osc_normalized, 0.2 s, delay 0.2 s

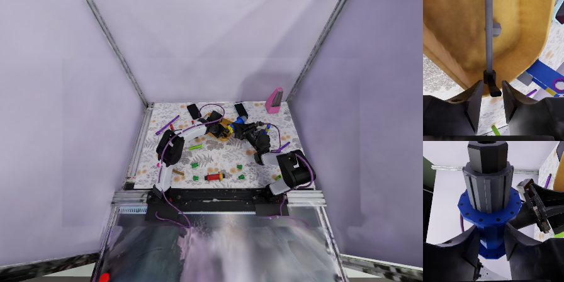R 351 -103 238, 80 58 16, 12 10 -99, 34. L 404 -45 81, 46 -33 -83, 55 -62 55, 32. Camera -174 11 958, 51 2 -86, 1 -100 -2

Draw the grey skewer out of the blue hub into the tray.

[0.000, 0.000, 0.000, 0.000, 0.000, 0.000, 1.00, 0.002, 0.001, -0.002, -0.002, 0.004, 0.003, 0.28]
